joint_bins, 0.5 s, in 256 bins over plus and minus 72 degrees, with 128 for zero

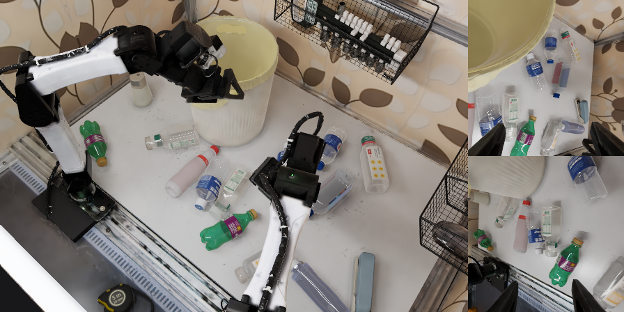R joints 21 67 70 -62 -24 26, 231 -139 251, 28 56 -78, 12 -83 -55, 50. L joints -40 88 99 -57 -1 -58, 317 48 326, 54 -42 -73, 14 -81 57, 82. Camera -203 -398 1065, 45 36 -82, 63 -77 0

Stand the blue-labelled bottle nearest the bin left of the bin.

132 137 145 112 115 131 137 122 152 153 122 130 117 223
